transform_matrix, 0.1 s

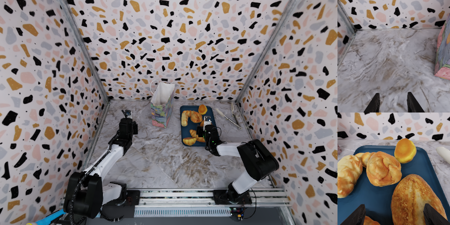R 414 -197 99, 92 -1 -40, 0 -100 2, 73. L 378 285 178, 87 13 -48, 10 -99 -9, 34. Camera -133 64 896, 64 -2 -77, -1 -100 2
right matrix: 0.396 -0.001 0.918 0.414 0.014 -1.000 -0.007 -0.197 0.918 0.015 -0.396 0.099; gripper: 0.073
left matrix: 0.485 0.096 0.869 0.378 -0.030 -0.992 0.126 0.285 0.874 -0.087 -0.478 0.178; gripper: 0.034

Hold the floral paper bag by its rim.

right matrix: 0.427 -0.059 0.902 0.430 -0.009 -0.998 -0.061 -0.167 0.904 0.018 -0.427 0.102; gripper: 0.072
left matrix: 0.557 0.018 0.830 0.387 -0.050 -0.997 0.055 0.262 0.829 -0.072 -0.555 0.202
